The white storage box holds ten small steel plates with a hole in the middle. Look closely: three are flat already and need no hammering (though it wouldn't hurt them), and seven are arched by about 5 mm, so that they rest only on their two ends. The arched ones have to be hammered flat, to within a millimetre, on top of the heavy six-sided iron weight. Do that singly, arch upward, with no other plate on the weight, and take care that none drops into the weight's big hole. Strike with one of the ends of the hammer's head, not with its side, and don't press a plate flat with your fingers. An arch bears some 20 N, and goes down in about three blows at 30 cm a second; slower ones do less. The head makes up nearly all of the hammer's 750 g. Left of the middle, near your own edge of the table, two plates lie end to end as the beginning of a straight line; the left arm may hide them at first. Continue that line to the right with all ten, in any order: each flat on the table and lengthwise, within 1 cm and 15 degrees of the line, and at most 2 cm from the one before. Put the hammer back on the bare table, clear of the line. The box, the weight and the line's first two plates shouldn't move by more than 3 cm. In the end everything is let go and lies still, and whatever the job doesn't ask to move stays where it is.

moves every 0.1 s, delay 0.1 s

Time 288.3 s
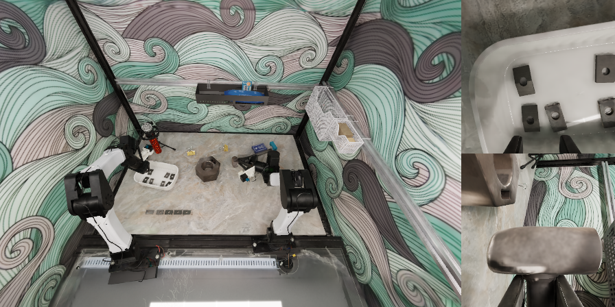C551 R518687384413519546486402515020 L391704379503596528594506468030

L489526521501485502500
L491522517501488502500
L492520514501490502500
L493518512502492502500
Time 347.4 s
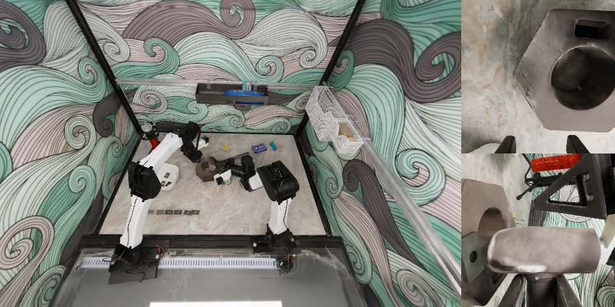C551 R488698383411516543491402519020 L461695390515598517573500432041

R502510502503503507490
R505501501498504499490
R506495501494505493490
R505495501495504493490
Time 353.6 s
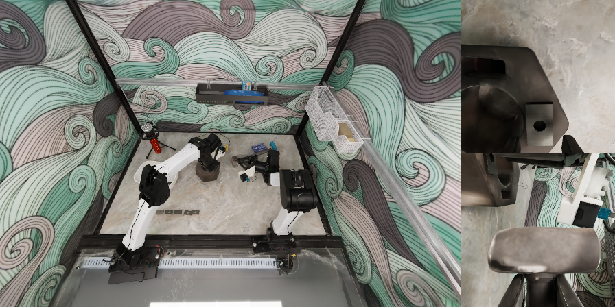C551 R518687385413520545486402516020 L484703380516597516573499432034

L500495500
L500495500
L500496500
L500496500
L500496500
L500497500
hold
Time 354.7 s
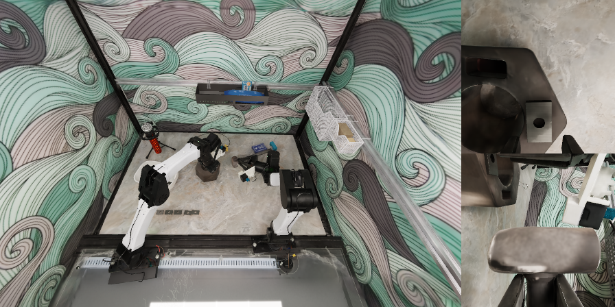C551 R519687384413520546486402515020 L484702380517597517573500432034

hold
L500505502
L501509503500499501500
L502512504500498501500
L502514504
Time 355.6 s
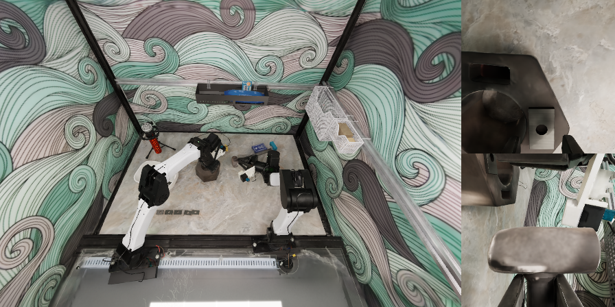C551 R519687385413520546486402515020 L484703381517597519574500432034

L501518500
L501515500
L500514499
L500514499
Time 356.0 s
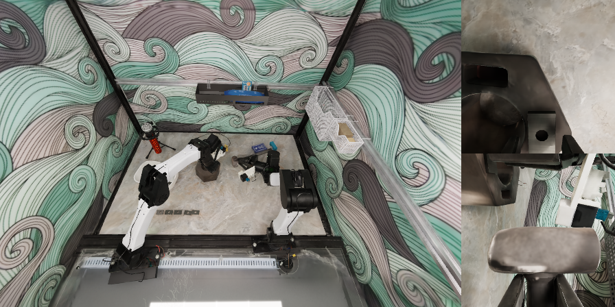C551 R519687385413520546486402515020 L484704381517597520574500433034

L500514498
L500512499
L500512499
L499512499
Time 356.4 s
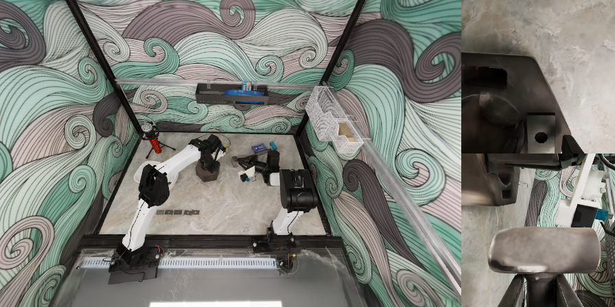C551 R519687385413520546486402516020 L485705381517597519574500433034

L499509499
L499504499
hold
hold
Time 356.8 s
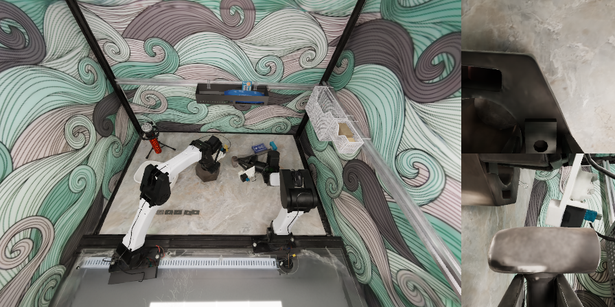C551 R519687385413520546486402516020 L484707381516597518574500433034

L500501500500500500479
L500501500500500500479
L499501500500500500488
L498501499499500500492
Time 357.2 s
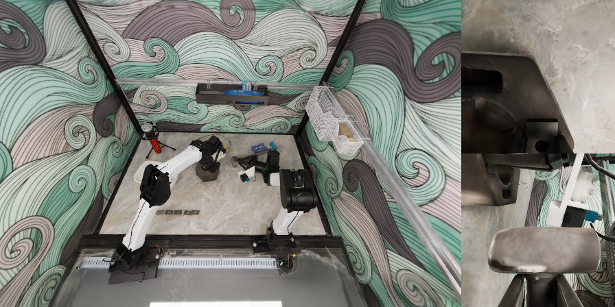C551 R519687385413520546486402516020 L485707381516597519574501433022

L499501499499500500492
L499501499499500500492
L498488494499505500490
L497475489499511500490
L496478475500516500490
L495481463500520499490
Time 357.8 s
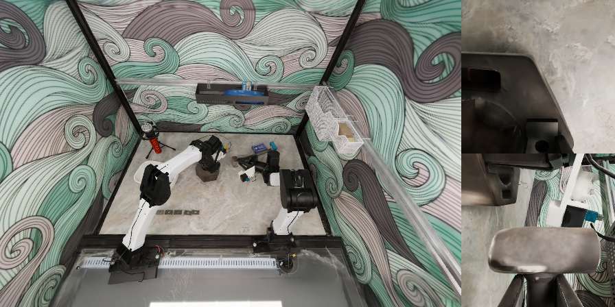C551 R519687385413520546486402516020 L484707380516597517571501429022

L494483453500522499490
L499485453501524497490
L504487456503524496490
L504489458503524495490
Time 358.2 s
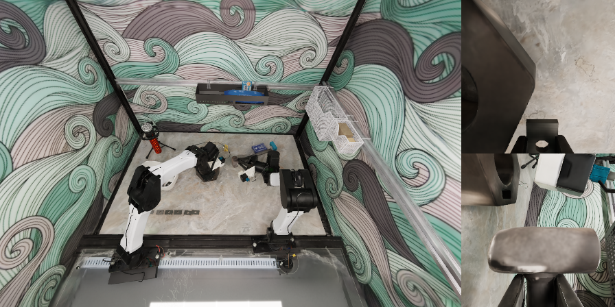C551 R519687385413520546486402516020 L479709363514599509556499417022

L506485462505524493490
L508481465506524491490
L508480466506524491490
L508482465506524491490
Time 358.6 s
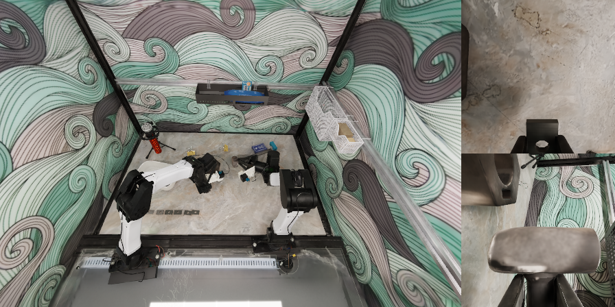C551 R519687385413520546486402516020 L477711348516599504538498407022

L507485463505524492490
L506487462504524492490
L507489463504524492490
L507492464504524492490
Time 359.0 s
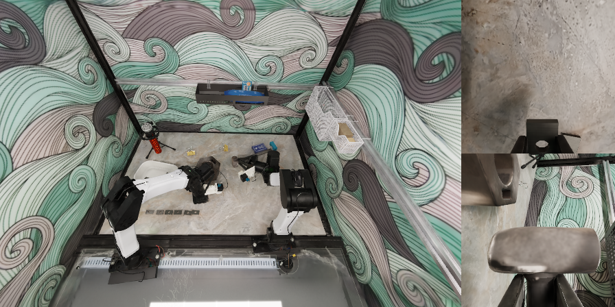C551 R519687385413520546486402516020 L475713335517598500517497402022

L508501473504519492490
L509506483504514492490
L511507493504509492490
L512504500504506492490
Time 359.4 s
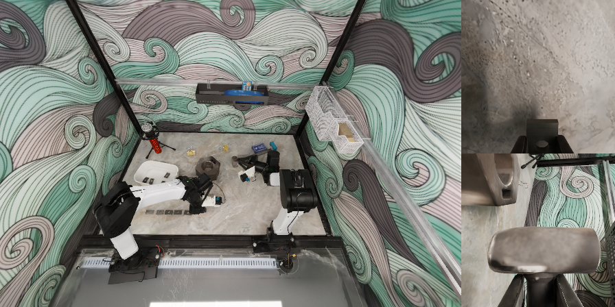C551 R519687385413520546486402516020 L473719326518598497503497400022

L514502503503504492490
L513501503503503493490
L512500502502503494490
L510501501501503495490
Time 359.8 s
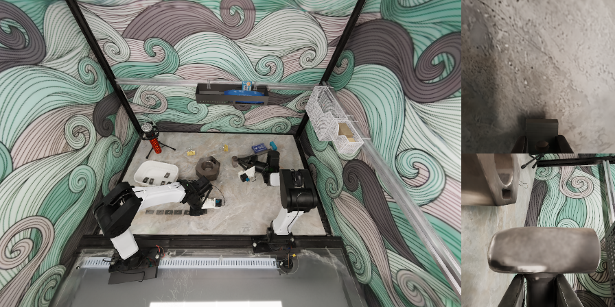C551 R519687385413520546486402516020 L474721327521598500502500400022

L510501501500503496490
L509502500500503496490
L508503500500503496490
L508503499500503496490
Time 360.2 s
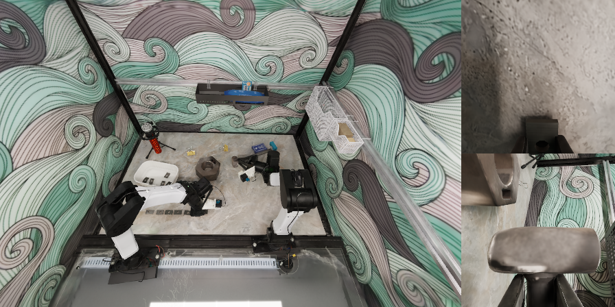C551 R519687385413520546486402516020 L474724327521598500502500400022

L508500500500503496490
L508497500500503496490
L508497499500503496490
L507497498499503497490
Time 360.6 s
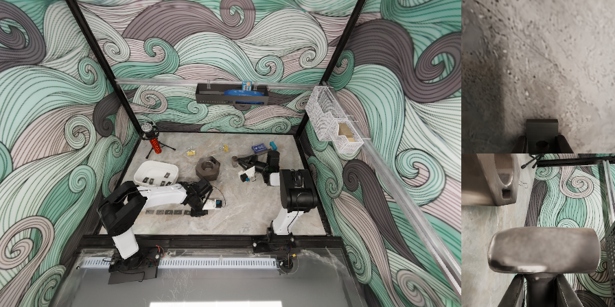C551 R519687385413520546486402516020 L475725327522598501502500400022

L506497498499503497490
L506497498499503497490
L505497498499503497490
L505497499
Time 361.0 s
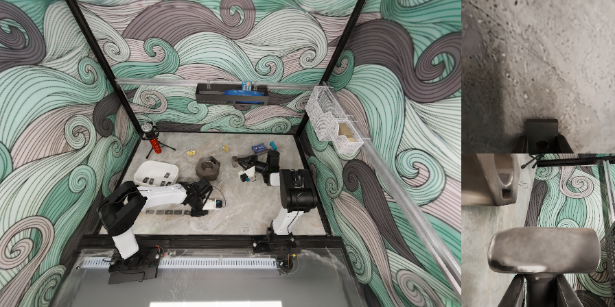C551 R519687385413520546486402516020 L476725327523597500500500400022

L503497500
L502498501
L502498501
L501498502
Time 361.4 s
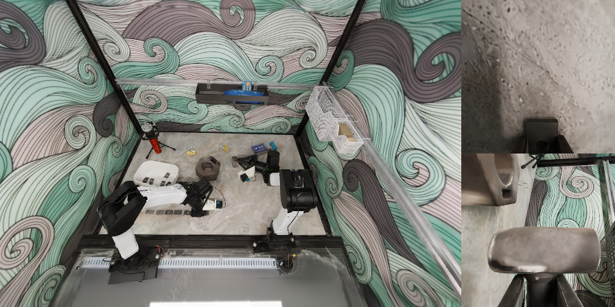C551 R519687385413520546486402516020 L476724326524597498499499400022

L501498502
L501498502
L501498502
L501498502
L501498502
L501498502
L501498502
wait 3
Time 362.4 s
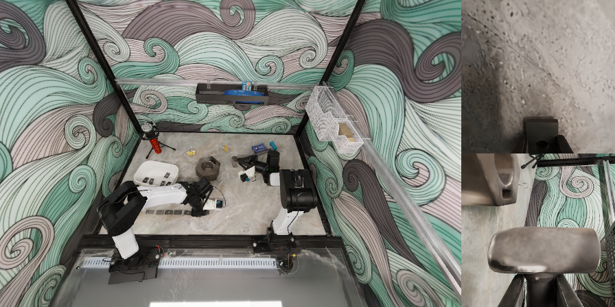C551 R519687385413520546486402516020 L477724327525597499499499400022

hold
L499500500500499501515
L499500500500499501515
L500500500501499501512
hold
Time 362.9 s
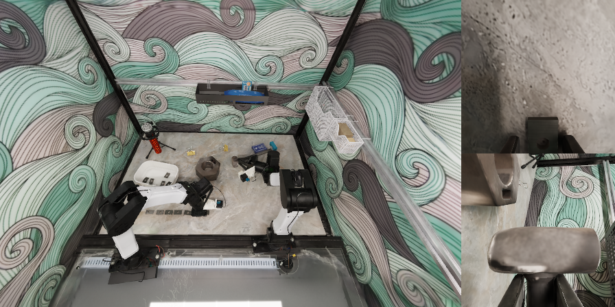C551 R519687385413520546486402516020 L477724327525597499499499400035

hold
hold
L492489500
L485476499
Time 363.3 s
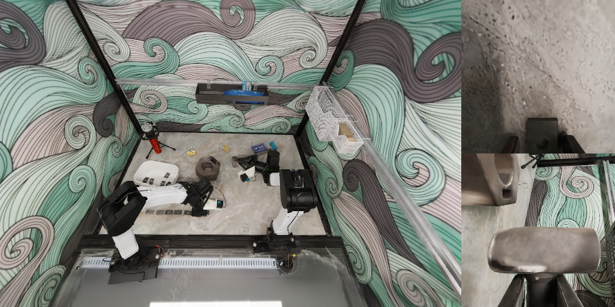C551 R519687385413520546486402516020 L477724327525597500499500400036

L475477500
L471482500
L468493500
L474503494498502502500
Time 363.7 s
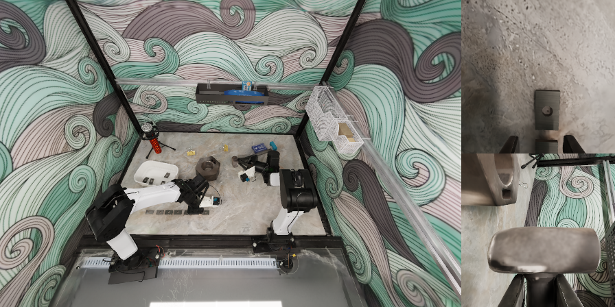C551 R519687385413520546486402516020 L471717328526597502501502400036

L479504493497503501500
L483501495499503500500
L483500496
L484499496
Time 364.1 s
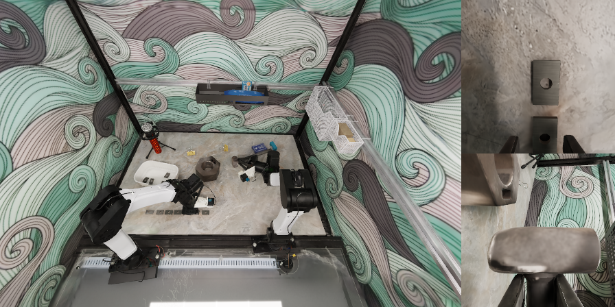C551 R519687385413520546486402516020 L465718327523597501501501400036

L486499495
L487500495
L487500495
L488500495
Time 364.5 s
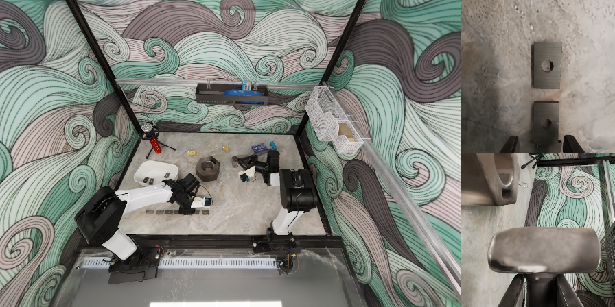C551 R519687385413520546486402516020 L462718328523597502500502400036

L491500495498502499500
L494499494498502498500
L496499494498502498500
L496499494498501498500
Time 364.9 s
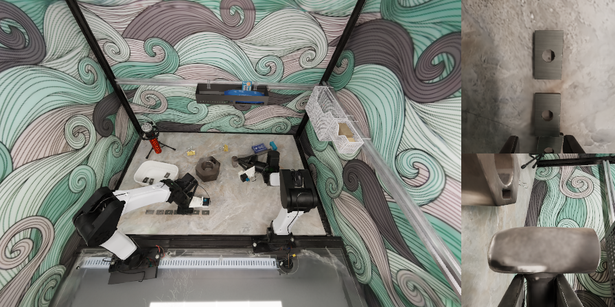C551 R519687385413520546486402516020 L461718328523597502500502400036

L496500494
L496500494
L497500495
L499499497
